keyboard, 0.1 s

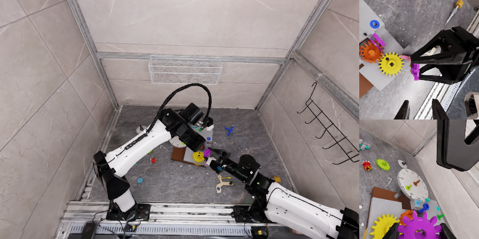R 157 634 335, -75 17 64, 37 -70 61, 46. L 107 561 327, 55 84 3, 53 -31 -79, 26. Camera 849, 2 76 65, 100 -3 0

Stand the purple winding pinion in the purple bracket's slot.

R> x12 L> x1
